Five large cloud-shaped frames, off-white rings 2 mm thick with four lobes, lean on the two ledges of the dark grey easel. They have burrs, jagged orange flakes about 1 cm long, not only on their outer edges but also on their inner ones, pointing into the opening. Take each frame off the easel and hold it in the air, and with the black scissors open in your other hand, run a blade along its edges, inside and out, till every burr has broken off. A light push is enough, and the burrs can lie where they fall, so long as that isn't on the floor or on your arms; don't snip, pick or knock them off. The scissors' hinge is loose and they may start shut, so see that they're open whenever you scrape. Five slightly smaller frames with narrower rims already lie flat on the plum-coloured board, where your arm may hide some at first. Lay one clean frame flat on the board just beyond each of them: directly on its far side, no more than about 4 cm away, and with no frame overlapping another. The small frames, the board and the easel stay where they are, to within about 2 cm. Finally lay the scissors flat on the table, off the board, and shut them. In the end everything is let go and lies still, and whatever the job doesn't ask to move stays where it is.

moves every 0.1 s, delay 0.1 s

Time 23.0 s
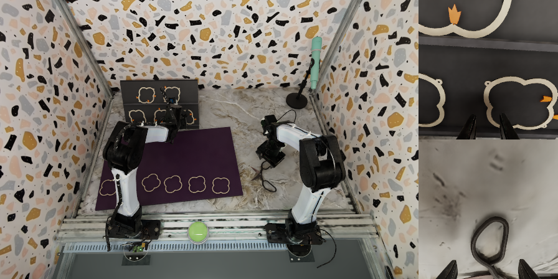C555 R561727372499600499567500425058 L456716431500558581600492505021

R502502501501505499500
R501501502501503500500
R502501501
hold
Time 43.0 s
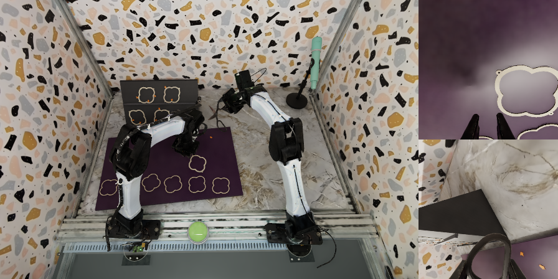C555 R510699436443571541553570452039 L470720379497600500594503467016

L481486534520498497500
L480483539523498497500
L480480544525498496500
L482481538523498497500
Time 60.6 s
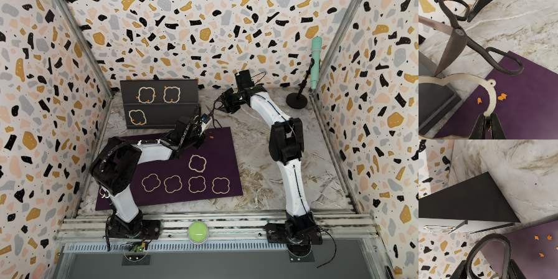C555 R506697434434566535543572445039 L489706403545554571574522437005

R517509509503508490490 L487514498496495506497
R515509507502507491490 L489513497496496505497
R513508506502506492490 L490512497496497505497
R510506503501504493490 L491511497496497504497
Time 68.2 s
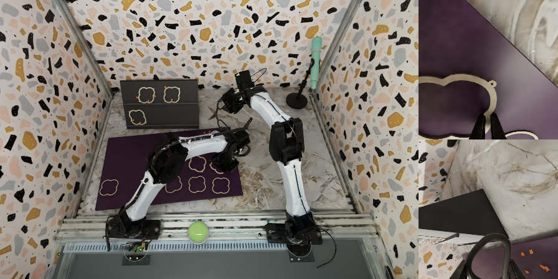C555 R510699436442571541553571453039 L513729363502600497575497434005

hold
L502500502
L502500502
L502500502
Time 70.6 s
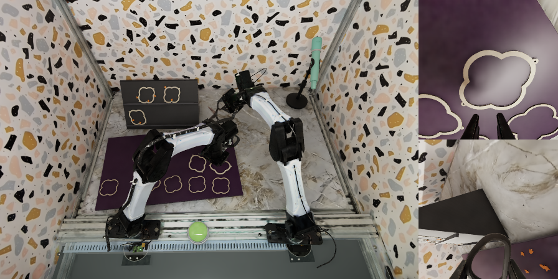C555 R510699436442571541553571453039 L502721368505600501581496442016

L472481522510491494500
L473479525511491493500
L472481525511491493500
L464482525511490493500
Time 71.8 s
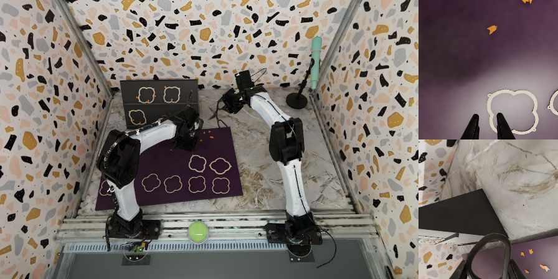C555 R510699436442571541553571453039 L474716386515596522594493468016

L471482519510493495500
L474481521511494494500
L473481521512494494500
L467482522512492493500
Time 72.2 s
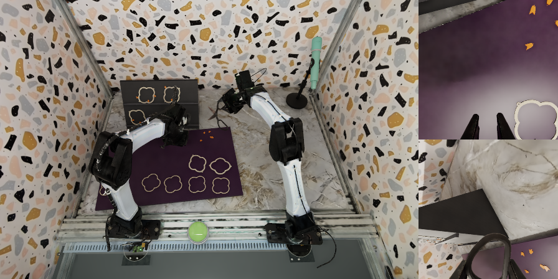C555 R510699436442571541553571453039 L464714392515594530597491478016

L473482519511493494500
L475481520511494494500
L474480521512494494500
L469479523513493493500
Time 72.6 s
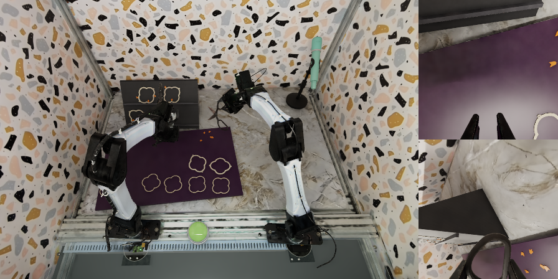C555 R510699436442571541553571453039 L454713398516592537598488487016

L473481518511494495500
L474480519512494495500
L474479520513494494500
L468478523514492493500
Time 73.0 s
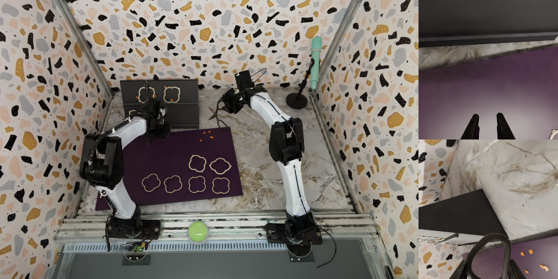C555 R510699436442571541553570453039 L445711404516589543599484496016

L473480518512494495500
L474479520512494495500
L474480521512493495500
L467479525513491494500
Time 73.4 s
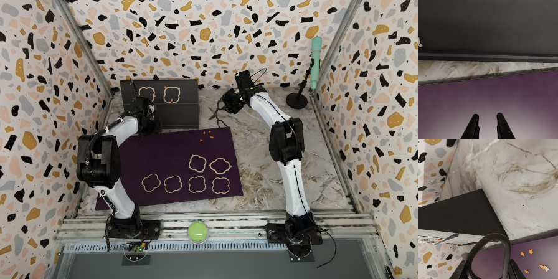C555 R510699436442571541553570453039 L435709409516585551598480503016

L473482521511493495500
L473482524512493495504
L473482527512492494500
L467479531513490493500
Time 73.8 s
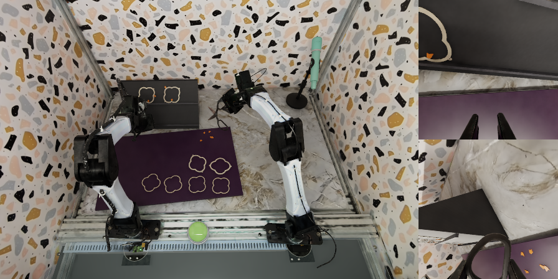C555 R510699436442571541553570453039 L427708413514582556597476510017

L462481536516486493500
L467483537517485492500
L479485530515489494500
L487488529515488493500
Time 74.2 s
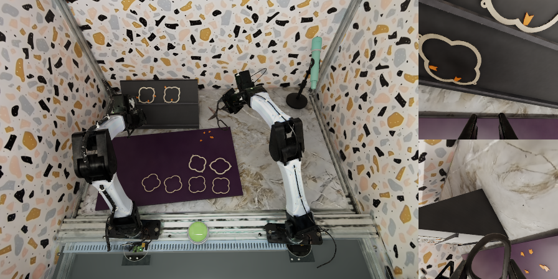C555 R510699436442571541553570453039 L416707421511576564593470521019

L491488529516488494500
L491490528516487494500
L493492520512490496500
L494495515510491497500
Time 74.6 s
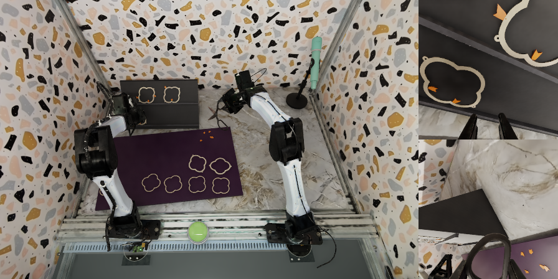C555 R510699436442571541553570453039 L413708429508568573587460528019

L494495513510491498500
L495496513509491498500
L497498512508492498500
L498497512508493498500
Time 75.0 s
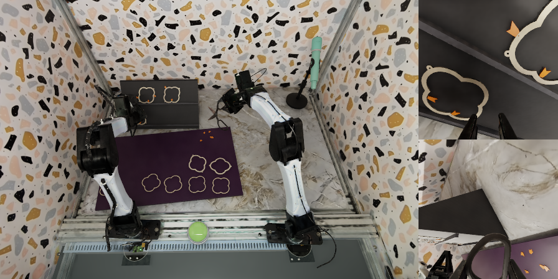C555 R510699436442571541553570453039 L412709432504564576584456533019

L498496511509493498500
L498496510508493499500
L498495507507495499500
L498493505506496500500
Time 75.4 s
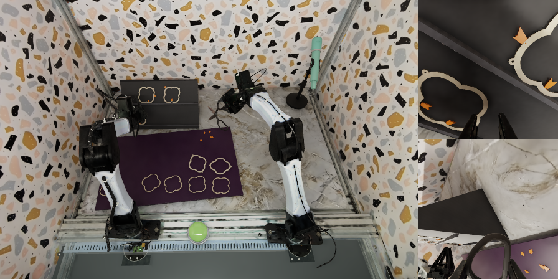C555 R510699436442571541553570453039 L412711435501562579581453536019

L497492503505497501500
L498493502505498501500
L498494501504499501500
L499494501504499501500
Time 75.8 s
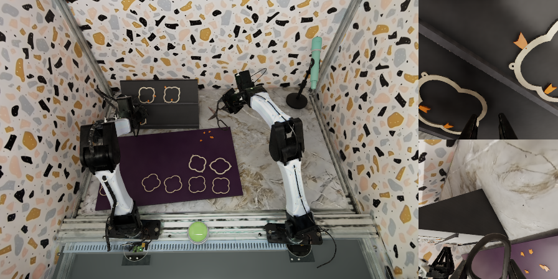C555 R510699436442571541553570453039 L412711435500560580580452536019

L499494501503499501500
L499493502503499501500
L500493501
L500495500
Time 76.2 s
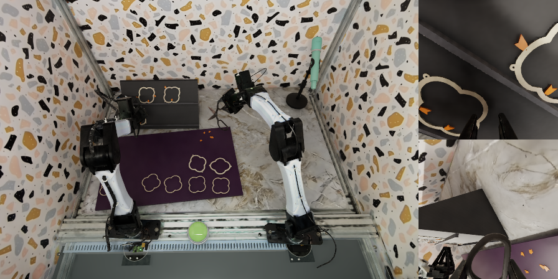C555 R510699436442571541553570453039 L411710436499559581580452536020

L500496500
L500496500
L500495500
L500495500
L500496500
L500496500
L500496500
L500496500
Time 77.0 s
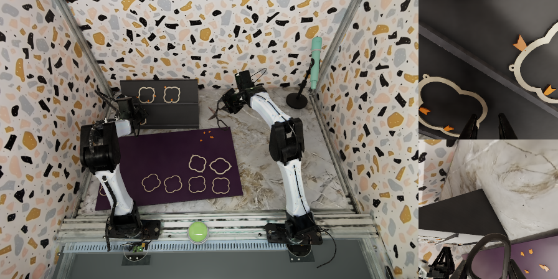C555 R510699436442571541553570453039 L411710436499558581580452536020

L500498500
hold
hold
hold
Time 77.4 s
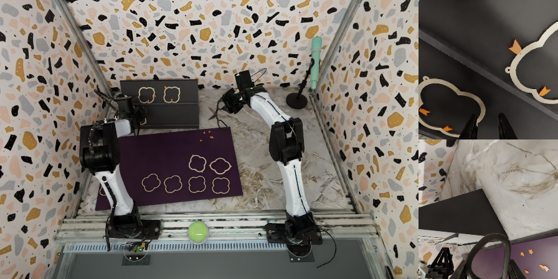C555 R510699436442571541553570453039 L411709436499558582580451536020

L500505502
L500509504500500499500
L500511505
L500513507501500499500
L501517507
L501520507
L501523506499499499500
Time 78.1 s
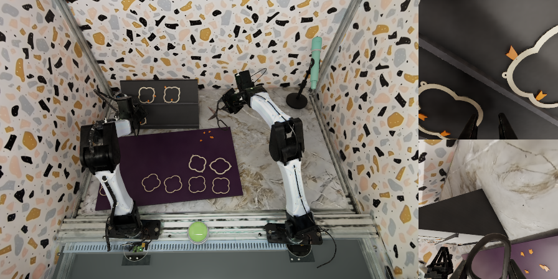C555 R510699436442571541553570453039 L411709437498556583580450535020

L501522506
L501519505
L500516504
L500515503
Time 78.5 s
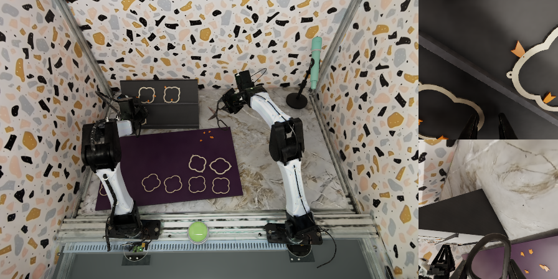C555 R510699436442571541553570453039 L412711438498555583579450535020

L500515503
L500515502
L500516502
L500513502
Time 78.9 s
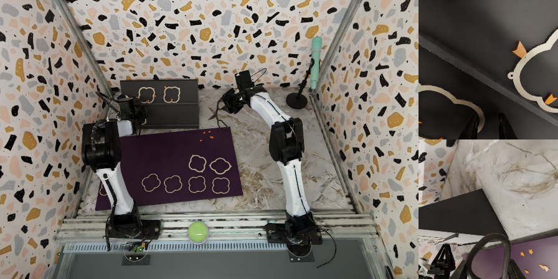C555 R510699436442571541553570453039 L412712438498555583579450535020

L500507501
L500502502
L500503502
L500502501
L500502502500500500481
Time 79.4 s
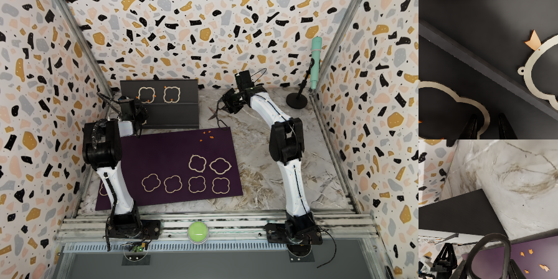C555 R510699436442571541553570453039 L412714438498556583579450536020

L500502502500500500481
L499503500500500500494
L500503500
L500503500
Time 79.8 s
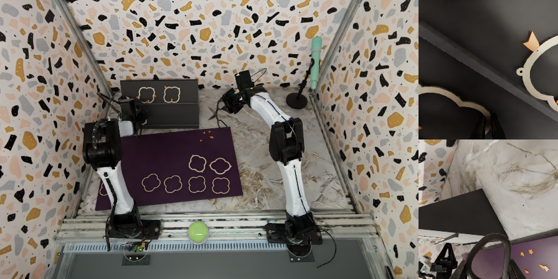C555 R510699436442571541553570453039 L412714439498556583579450535005

L500503500
L500490492
L500478484
L511471477501506504497
L522466470503512507497
L523468474504512508497
L531476477505514509497
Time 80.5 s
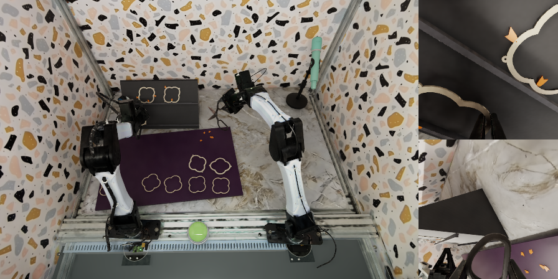C555 R510699436442571541553570453039 L414709434499555584582452532005

L537483479505516509497
L540485478505516509497
L543480479508517509497
L543474481510517510497
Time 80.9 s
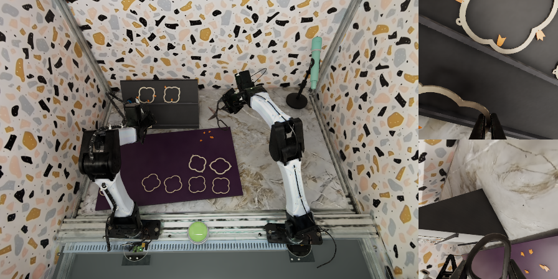C555 R510699436442571541553570453039 L425708427506555583589458520005

L540473482511516510497
L540474482510516510497
L539476480510516510497
L538478480510515510497
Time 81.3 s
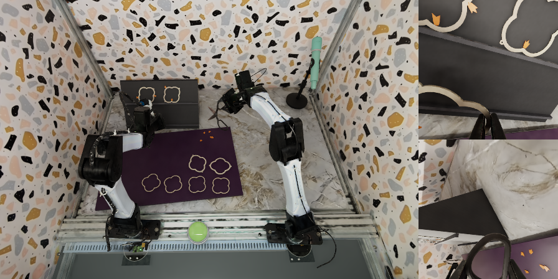C555 R510699436442571541553570453039 L439705422516551585594465503005

L538479480510515510497
L538479480510515510497
L536479480510514510497
L536478480510514510497
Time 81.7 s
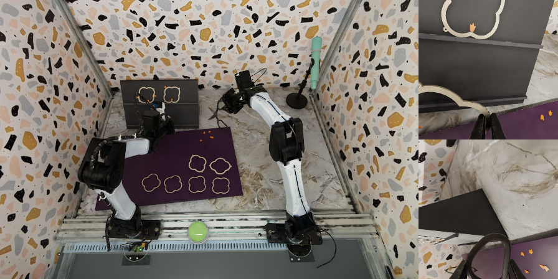C555 R510699436442571541553570453039 L453704416526548584595473486005

L536478480510514510497
L534480480510513510497
L534481479509513510497
L534482479509513510497
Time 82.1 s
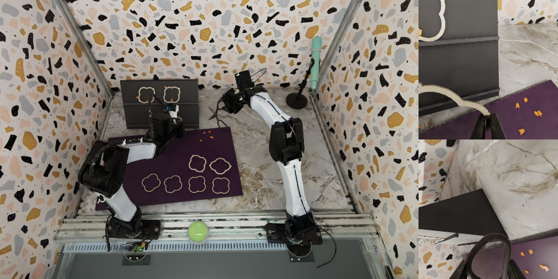C555 R510699436442571541553570453039 L467701411535545582594483470005

L533482479509513509497
L534482479509513510497
L534482479509513510497
L533481481509513509497
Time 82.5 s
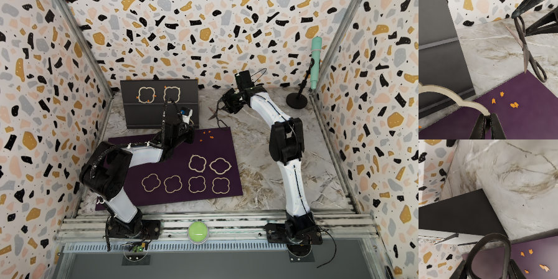C555 R510699436442571541553570453039 L480700405543544579589493455005

L531481485509513509497
L527481490509512508497
L523483494508511508497
L518488495506509507497
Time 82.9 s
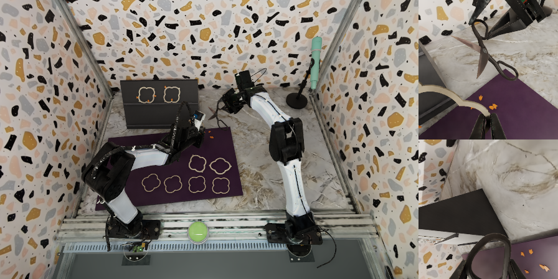C555 R510699436442571541553570453039 L491697400550542575582503443005

L513496499504509508497
L510501502503509507497
L508502503503508507497
L508501502503508506497
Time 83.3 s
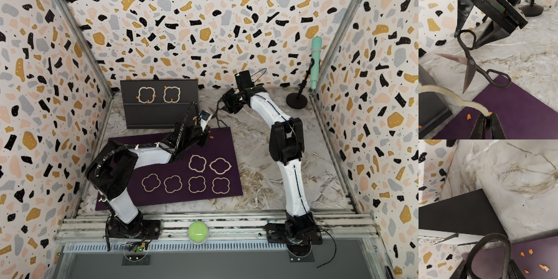C555 R510699436442571541553570453039 L495697401553542574578511438005

L508498502503509505497
L508496503503509504497
L508496503503509503497
L506496500502507503497
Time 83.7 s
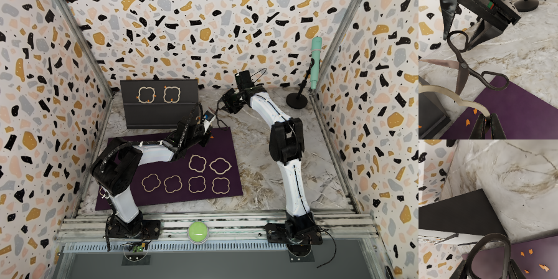C555 R510699436442571541553570453039 L498698402555543572573516434005

L503496499501506502497
L501494499501504501497
L500494499501504500497
L499495499
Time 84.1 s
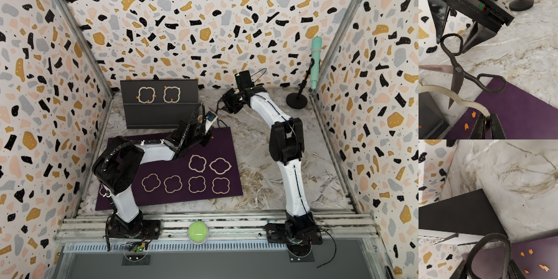C555 R510699436442571541553570453039 L499699402557543570571518432005

L499495499
L499495499
L499495499
L499494499
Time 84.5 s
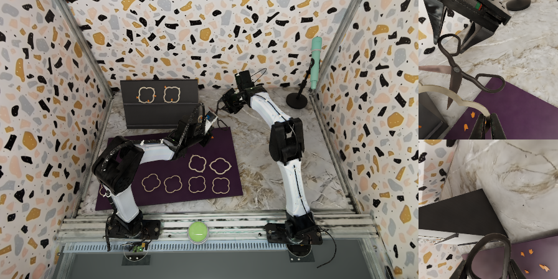C555 R510699436442571541553570453039 L499699402558544569569518430005

L499494500
L499493500
L500493500
L500493500
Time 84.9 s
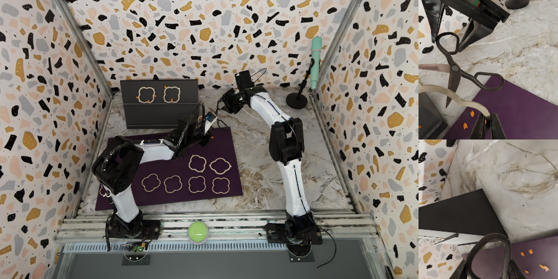C555 R510699436442571541553570453039 L499699402559544568569518429005

L500494500
L500496500
hold
hold
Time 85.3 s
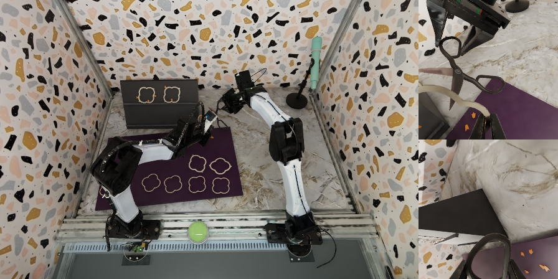C555 R510699436442571541553570453039 L499697402559543568569518430005

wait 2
R498499499496504503490 L496504502499497502497
R497499498492507506490 L492508503498495504497
R496498497490508508490 L491510502497495505497
R496499496490506508490 L492512500496496505497
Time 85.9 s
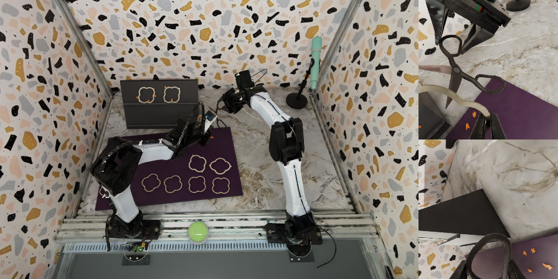C555 R510699436442570541549570449039 L498698402558544569569518430005

R491498491491502509490 L498511495496500503497
R487497488491497510490 L503510492495503501497
R485496485492493511490 L509498494499506497497
R484494483493491512490 L514486496504508493497
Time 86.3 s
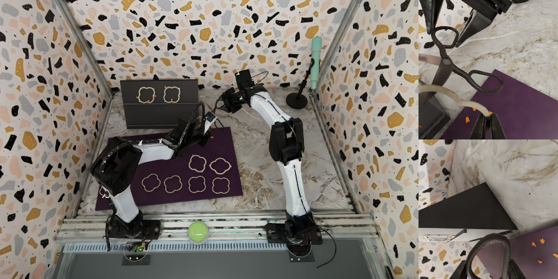C555 R507697435437568538542571444039 L498700401556548568569518430005

R491499489495495507490 L516484496504509492497
R497503495496500502490 L517484495504509492497
R502506499497503500490 L515487494503509493497
R504507501497504499490 L515489493503508494497
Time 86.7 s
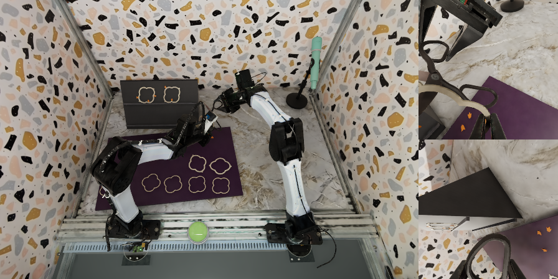C555 R505696433431565533541572444039 L500698401561544566567516427005

R505506502498504498490 L515488493503508494497
R504507502499503497490 L515487493503508494497
R503506501500502497490 L512487495504507494497
R503506501501501498490 L511485497505506494497
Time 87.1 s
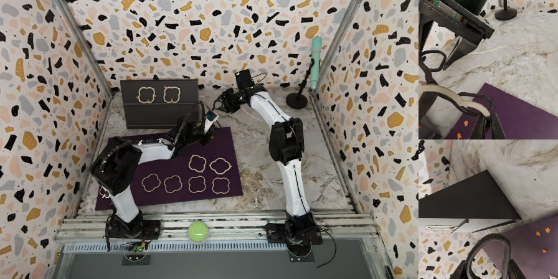C555 R505696433432566534540571442039 L502695400566541564564515425005

R502505500501499498490 L510484499506504494497
R502505500502498498490 L509483500506503494497
R500504498502497498490 L504485503507500496497
R499504497502496499490 L501487506506497497497
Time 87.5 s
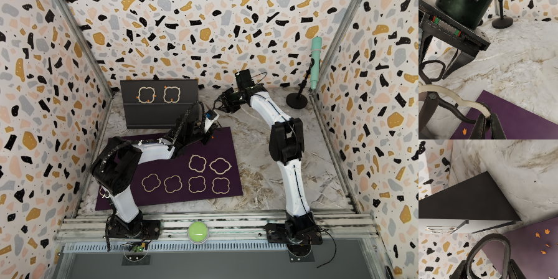C555 R506696433433566534541571443039 L504693400569536563562515423005

R498503496502495499490 L499488507506495498497
R497502495502494500490 L497490508506494498497
R497502495502494500490 L496489508506494498497
R497502495502494500490 L497489508506494498497
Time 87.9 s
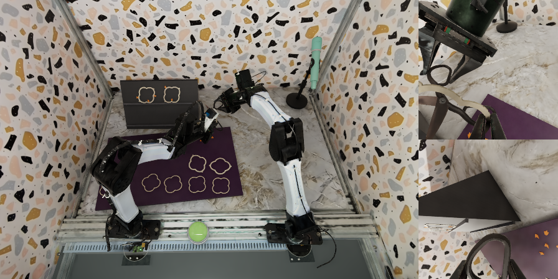C555 R505696433433566534543572446039 L503691402568533566564517425005

R498503496502495500490 L499488506506496497497
R499503497502496499490 L500487505506497497497
R499503497502496499490 L500487505506497497497
R499503497502496499490 L499486505506496497497
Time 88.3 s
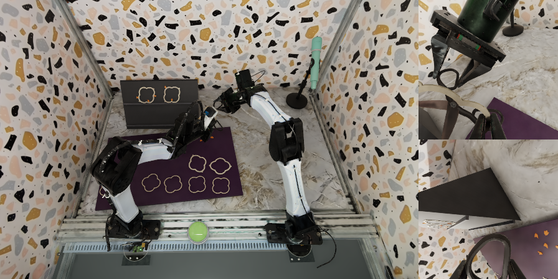C555 R505696433431565533545573449039 L502688404566530569567519428005

R503506500503499497490 L496494505504495499497
R507508504503501494490 L493502505501493502497
R507508504502502494490 L494504504500494502497
R510508506502504493490 L494509502498495503497
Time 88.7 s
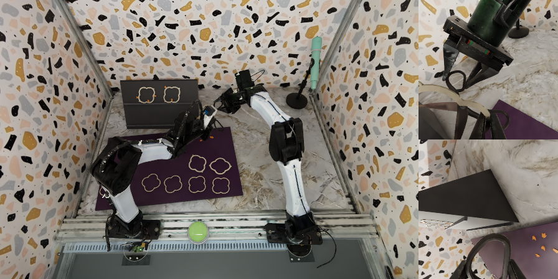C555 R505696433432566534547574452039 L501687405563528573570520432005

R512508507502506492490 L494513500496495504497
R513509508502507492490 L494515499495496504497
R512508507502507492490 L494515498495496505497
R512508507501506493490 L494514498496497504497
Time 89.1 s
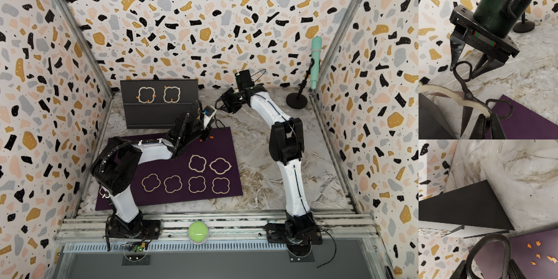C555 R508698435438568538549572451039 L500690406559531574572521434005

R511508506501506494490 L495513498496497504497
R507505503500504496490 L499509497497499502497
R502504500499501499490 L502506496498501501497
R501503499 L503503496
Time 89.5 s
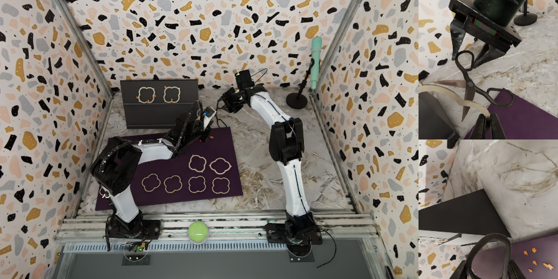C555 R510699436442570541550571450039 L499692405558535574572521434005

R501503499 L503503497
R500503498 L502503497
R500503498 L502503497
R500503498 L502503497
R500503498 L502503497
R500503498 L501503498
R500503499 L500503499
R501503499 L500502499
R501503499 L500503499
R500503499 L500502499
R500503498 L500502499
R500503499 L500502499
R501502499 L500502499
L500502499
L500502499
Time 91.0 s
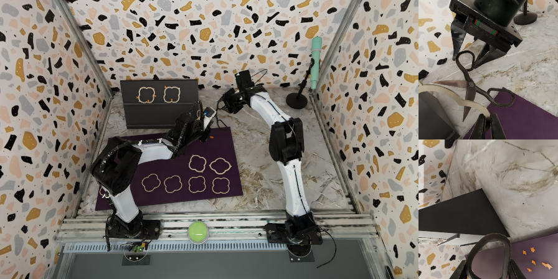C555 R510699436442571540550570449039 L499692405558536574572521434005

hold
L500502499
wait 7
R497499498496503504490 L506504494497505499497
R495498497491507508490 L511507487495510499497
R491496493491504510490 L515503485496513497497
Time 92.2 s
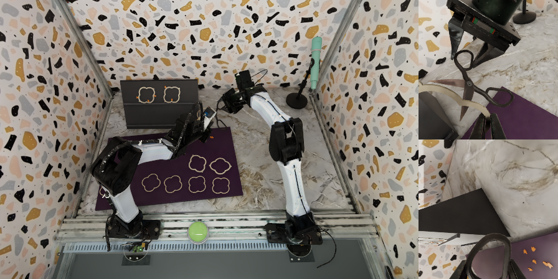C555 R509699436442571540548570447039 L499693404559536572571520433005

R488493491492500511490 L516498486498513496497
R485491488494494511490 L515489491502511494497
R482486486497489512490 L513482496505508493497
R488490491500491507490 L509479500507505493497
